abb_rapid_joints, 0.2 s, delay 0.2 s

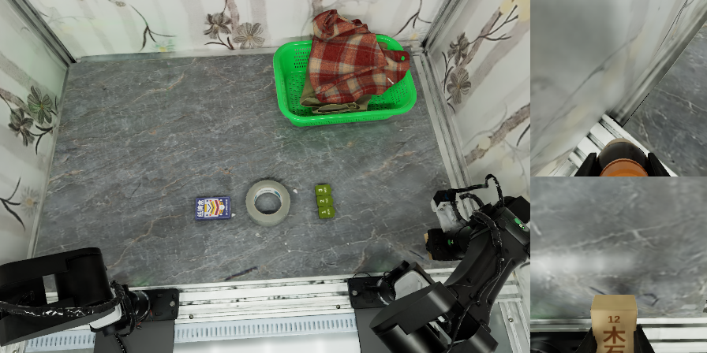R joints -55 57 36 -66 -4 -55, 91 -412 75, 8 1 -100, -1 -100 -1, 27. L joints 111 72 46 -47 40 64, 16 571 128, 52 42 -74, 63 -77 1, 40. Camera -13 -8 865, 36 -1 -93, -6 -100 -1
T_ROB_R: MoveAbsJ [-55.1,56.9,36.0,-66.3,-4.3,-54.5], vmax, fine, tool0;
T_ROB_R: g_MoveTo 27.1;
T_ROB_L: MoveAbsJ [110.7,71.7,45.7,-47.3,40.4,64.0], vmax, fine, tool0;
T_ROB_L: g_MoveTo 40.3;

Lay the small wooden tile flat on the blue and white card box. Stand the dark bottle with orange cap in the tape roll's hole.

T_ROB_R: MoveAbsJ [-55.1,57.1,36.6,-66.8,-4.3,-54.2], vmax, fine, tool0;
T_ROB_R: g_MoveTo 0.0;
T_ROB_L: MoveAbsJ [110.8,71.0,46.1,-47.5,40.7,63.8], vmax, fine, tool0;
T_ROB_L: g_MoveTo 0.0;
